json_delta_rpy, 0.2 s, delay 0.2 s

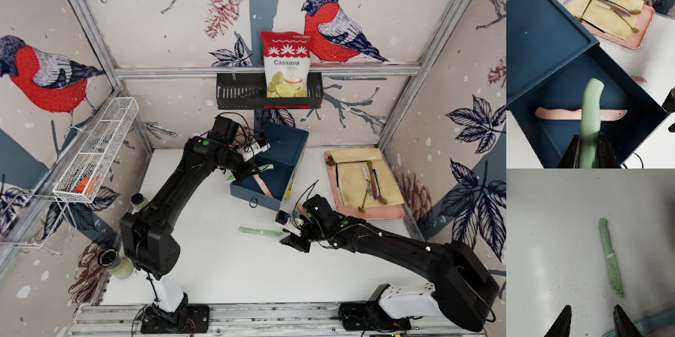R 223 -41 110, 22 64 -73, 95 -32 0, 42. L 380 58 277, 31 -60 -74, -89 -45 0, 16. Camera -125 66 884, 64 0 -77, -1 -100 0

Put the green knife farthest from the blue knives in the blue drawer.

{"right": {"position": {"x": 1.7, "y": 4.5, "z": -6.3}, "rotation": {"roll": -0.2, "pitch": -0.2, "yaw": 1.4}, "grip": 0.45}, "left": {"position": {"x": 5.2, "y": -5.4, "z": -2.8}, "rotation": {"roll": 0.0, "pitch": 0.3, "yaw": -1.1}, "grip": 0.00}}
